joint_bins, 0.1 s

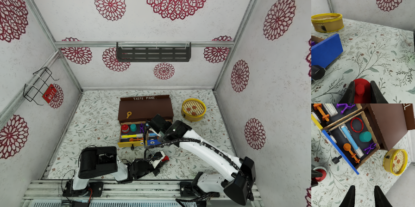R joints 49 73 69 -65 23 -20, 230 -137 214, 55 -1 -84, 75 -42 50, 27. L joints -77 120 34 68 -17 -5, 145 -129 51, 48 -83 -28, -86 -50 0, 24. Camera -139 -87 894, 64 1 -77, 0 -100 -1

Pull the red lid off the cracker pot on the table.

128 128 128 128 128 128 78 128 129 128 128 128 128 68
